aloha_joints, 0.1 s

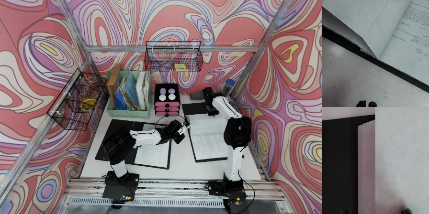R joints 13 123 109 -63 25 93, 471 -268 112, 29 -37 -88, -95 -16 -25, 43. L joints -50 99 56 -1 1 2, 286 -50 82, 44 -57 -69, -79 -61 -1, 2. Camera -143 38 891, 63 8 -77, 9 -100 -2
[-0.875, 1.725, 0.972, -0.009, 0.022, 0.026, 0.02, 0.227, 2.148, 1.900, -1.099, 0.431, 1.627, 0.45]

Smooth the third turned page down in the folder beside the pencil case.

[-0.885, 1.814, 1.078, -0.026, 0.014, 0.019, 0.02, 0.232, 2.255, 1.936, -0.983, 0.428, 1.625, 0.46]
